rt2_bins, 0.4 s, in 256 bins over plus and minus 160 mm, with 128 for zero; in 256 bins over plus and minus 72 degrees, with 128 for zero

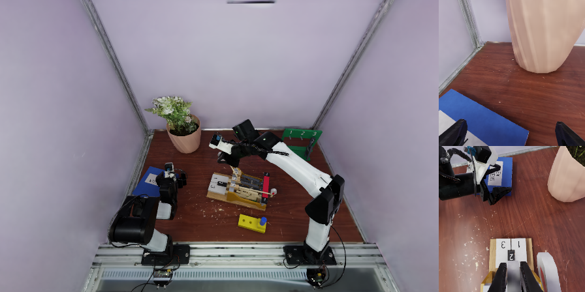R 322 71 262, 17 69 -71, 97 -24 0, 12. L 358 325 95, 94 19 -28, 17 -98 -8, 86. Camera -123 67 884, 64 1 -77, 0 -100 -1

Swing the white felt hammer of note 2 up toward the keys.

0 127 127 126 127 128 128 171 128 128 128 128 128 128 0
